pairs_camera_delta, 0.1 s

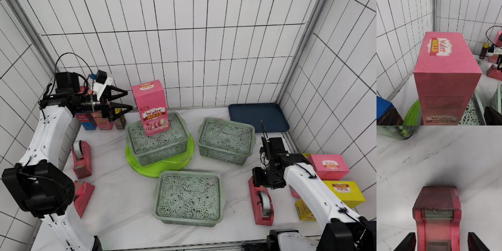R 292 221 771, 3 47 88, 100 3 -5, 56. L -224 -91 709, 91 -13 40, 38 67 -63, 91. Camera 818, -2 -66 -75

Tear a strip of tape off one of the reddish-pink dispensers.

R: position x=-3 y=-3 z=+5 rotation rx=+0.7 ry=-0.2 rz=-0.1 grip=+1 | L: position x=+0 y=-1 z=-4 rotation rx=+0.1 ry=+0.3 rz=+0.2 grip=+1
